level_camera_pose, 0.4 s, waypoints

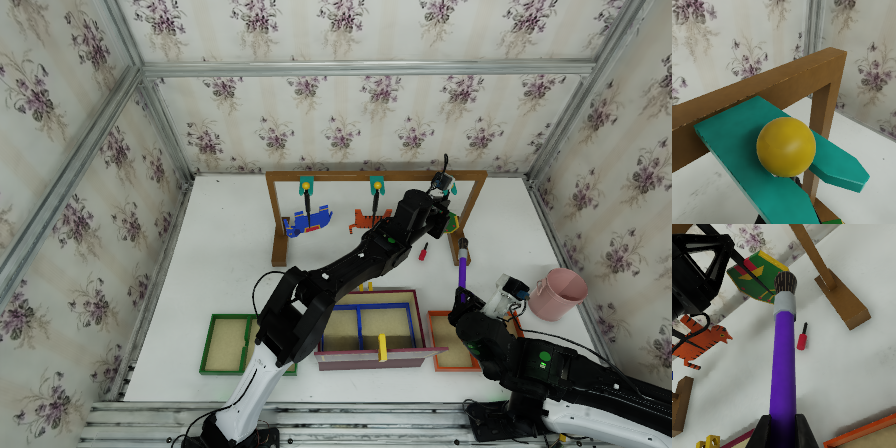R 271 714 362, -3 36 93, 78 59 -21, 15. L 256 671 583, 67 22 71, 73 0 -69, 12. Camera 891, 0 79 61, 100 0 0
R568678341497536593578559479015 L564668396567522571573500431012

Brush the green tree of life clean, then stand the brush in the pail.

R569681335497542591580555477000 L564668396567522571573500431000
